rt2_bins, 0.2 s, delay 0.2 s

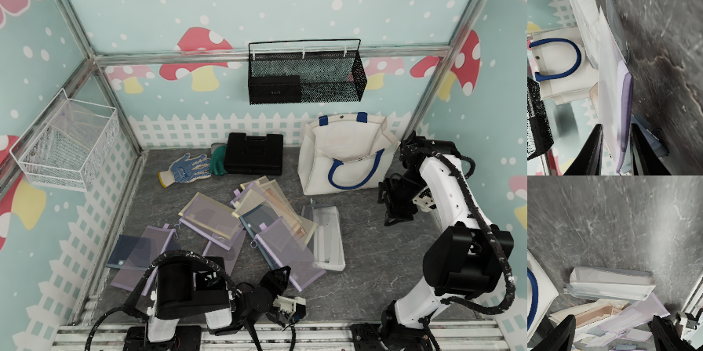R 286 -314 195, 1 16 -99, -100 4 -1, 69. L 173 -31 46, 74 -60 -30, -15 29 -95, 22. Camera -150 27 886, 64 0 -77, -1 -100 -1

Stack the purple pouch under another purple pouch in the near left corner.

0 128 128 128 128 128 128 61 128 128 135 127 127 128 255
